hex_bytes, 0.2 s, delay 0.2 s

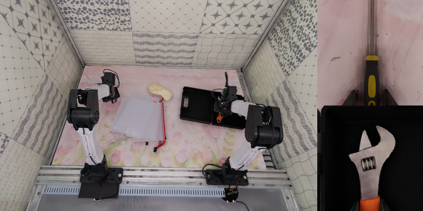R 393 868 540, 11 87 48, 97 0 -22, 23. L -284 875 622, -21 87 44, 91 1 42, 36. Camera 889, 2 84 54, 100 -2 0

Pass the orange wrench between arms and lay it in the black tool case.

8008008007FE8027F8FFF7FB7FE7FC8008008009E7
